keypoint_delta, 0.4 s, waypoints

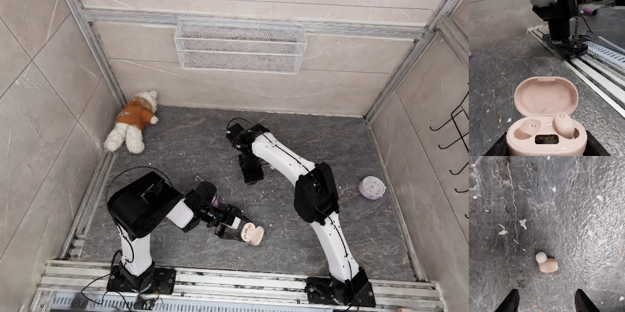R 85 813 445, 9 100 1, 23 -1 -97, 49. L 57 806 239, 91 20 -36, -40 19 -90, 59. Camera 869, 2 83 55, 100 -3 0

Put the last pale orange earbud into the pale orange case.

R504538497496500505503501498 L500500500504499509496502491
